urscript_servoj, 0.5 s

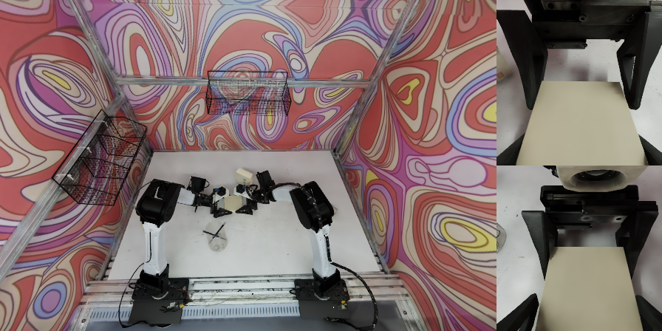R joints 27 125 74 -4 -52 -48, 360 26 35, -5 86 -51, 100 5 -2, 91. L joints -14 123 59 7 63 54, 360 68 18, 3 -92 -38, -100 -4 1, 86. Camera -142 -6 911, 65 -1 -76, 0 -100 2
servoj([0.4778, 2.1878, 1.2875, -0.0710, -0.9100, -0.8357]) # right
rq_move(2) # right
servoj([-0.2433, 2.1488, 1.0267, 0.1163, 1.1041, 0.9498]) # left
rq_move(15) # left

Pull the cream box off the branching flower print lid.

servoj([0.4791, 2.1822, 1.2934, -0.0767, -0.9103, -0.8373]) # right
rq_move(0) # right
rq_move(26) # left
